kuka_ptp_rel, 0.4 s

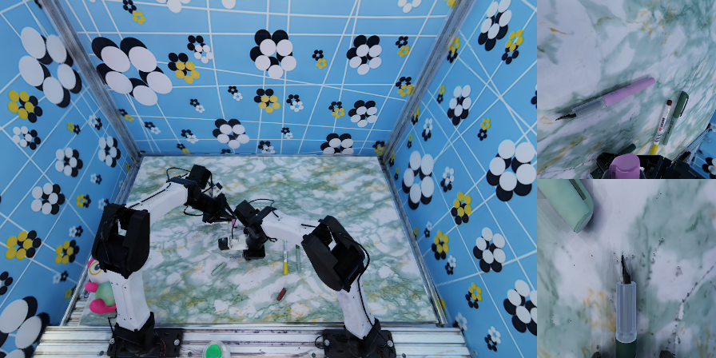R joints 46 119 82 -42 -13 -51, 268 26 14, -4 29 -96, 99 13 0, 35. L joints -15 114 82 -43 42 -31, 372 85 85, -2 -69 -72, 17 -72 68, 17. Camera -100 -45 895, 62 0 -78, 1 -100 0

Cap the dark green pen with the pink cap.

R: PTP_REL {A1 -0.10, A2 -0.31, A3 -0.54, A4 0.64, A5 -0.18, A6 0.21}
R: GRIP(0.0)
L: PTP_REL {A1 0.00, A2 0.00, A3 0.00, A4 0.00, A5 0.00, A6 0.13}
L: GRIP(0.0)
